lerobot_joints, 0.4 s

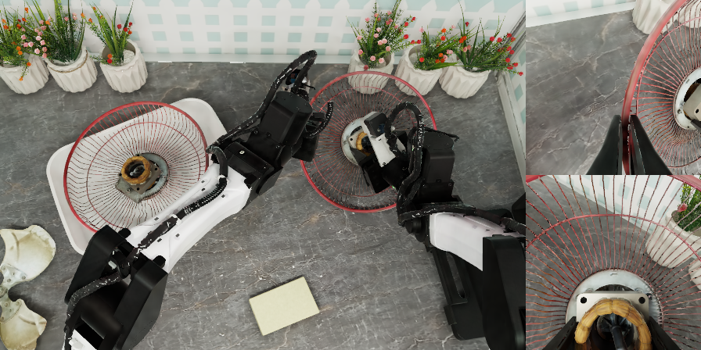R joints 3 116 58 28 -17 -24, 516 -229 69, 81 33 -48, 48 -85 22, 58. L joints -39 141 119 -13 -7 -15, 540 -97 111, 70 -39 -59, -39 -91 14, 6. Camera 72 1 867, 43 -3 -90, -2 -100 2
{"right_j1.pos": 2.8, "right_j2.pos": 116.3, "right_j3.pos": 58.3, "right_j4.pos": 28.3, "right_j5.pos": -17.0, "right_j6.pos": -23.7, "right_grip.pos": 63, "left_j1.pos": -39.4, "left_j2.pos": 141.3, "left_j3.pos": 118.9, "left_j4.pos": -12.9, "left_j5.pos": -6.8, "left_j6.pos": -14.7, "left_grip.pos": 6}

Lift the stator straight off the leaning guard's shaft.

{"right_j1.pos": 2.7, "right_j2.pos": 114.9, "right_j3.pos": 58.2, "right_j4.pos": 29.4, "right_j5.pos": -17.7, "right_j6.pos": -23.7, "right_grip.pos": 49, "left_j1.pos": -39.4, "left_j2.pos": 141.3, "left_j3.pos": 118.9, "left_j4.pos": -12.9, "left_j5.pos": -6.8, "left_j6.pos": -14.8, "left_grip.pos": 3}
